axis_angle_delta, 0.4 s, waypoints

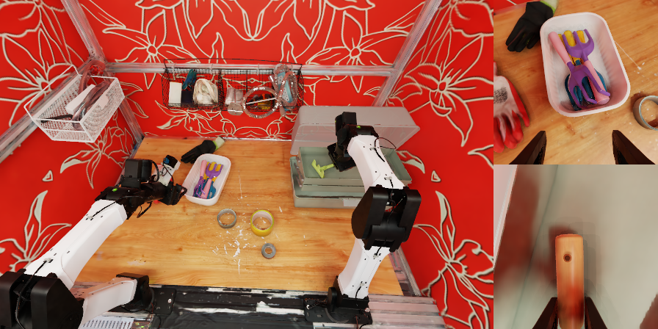R 451 -363 176, 37 -24 -90, -90 -34 -27, 23. L 323 235 163, 63 -29 -72, -42 -91 1, 60. Camera -98 -34 794, 65 3 -76, 4 -100 -1

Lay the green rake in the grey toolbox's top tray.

right position: -0.3 -0.7 -0.2; rotation: -0.91 0.12 -0.40 2.5; gripper: 4.2
left position: 0.0 0.0 0.0; rotation: -0.71 0.34 -0.62 0.1; gripper: 6.0
